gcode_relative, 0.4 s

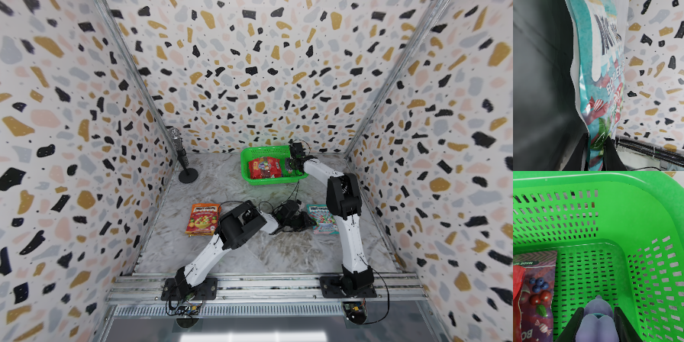R 604 -166 66, 66 -2 -75, -3 -100 1, 26. L 249 -231 24, -1 -94 -35, 1 -35 94, 14. Camera -57 64 791, 64 -2 -77, -1 -100 2

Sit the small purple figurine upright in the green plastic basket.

T1 G91 G1 X0.5 Y0.1 Z1.1 A-0.2 B-0.3 C-0.1 S20.4
T2 G91 G1 X0.6 Y-3.4 Z3.3 A2.0 B-0.1 C1.4 S36.2
